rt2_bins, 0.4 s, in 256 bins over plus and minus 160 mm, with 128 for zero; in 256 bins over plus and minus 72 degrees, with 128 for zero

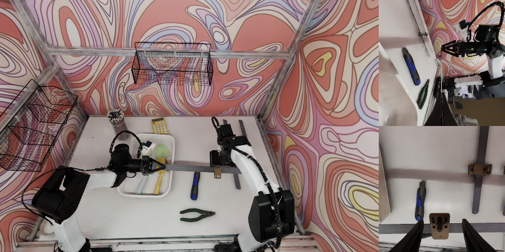R 334 -242 154, 22 7 -97, -1 -100 -7, 63. L 320 13 157, -1 -100 -10, -23 -9 97, 2. Camera -77 -74 910, 64 -4 -76, -3 -100 3

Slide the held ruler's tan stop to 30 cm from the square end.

0 128 127 128 128 128 128 80 128 128 128 128 128 128 255
